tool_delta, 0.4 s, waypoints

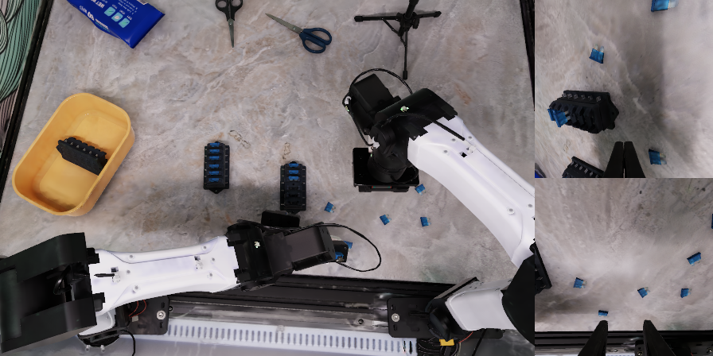R 172 741 227, 4 100 -3, 100 -4 -3, 30. L 14 795 160, 20 86 47, -13 49 -86, 0. Camera 845, -3 95 31, 100 3 0

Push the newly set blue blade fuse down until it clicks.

R501501497500502500499 L503486516510501494501
